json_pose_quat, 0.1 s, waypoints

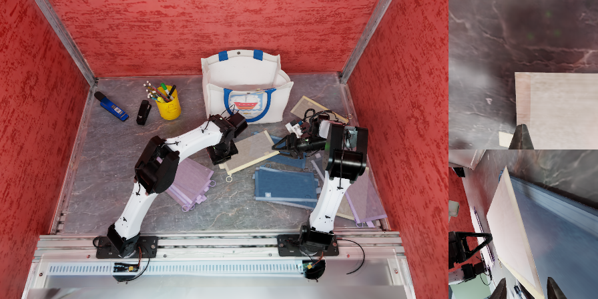R 355 -233 29, 9 85 -52, -7 -52 -85, 36. L 319 -21 16, 1 -1 -100, 38 -93 1, 0. Camera -142 -30 982, 47 0 -88, -1 -100 -1
{"right": {"position": [0.355, -0.233, 0.029], "rotation": [0.489, -0.870, 0.055, -0.022], "gripper": 0.036}, "left": {"position": [0.319, -0.021, 0.016], "rotation": [0.004, 0.981, 0.194, 0.005], "gripper": 0.000}}

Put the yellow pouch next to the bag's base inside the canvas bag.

{"right": {"position": [0.363, -0.215, 0.027], "rotation": [0.492, -0.868, 0.061, -0.036], "gripper": 0.037}, "left": {"position": [0.315, -0.019, 0.006], "rotation": [0.002, 0.982, 0.188, 0.000]}}
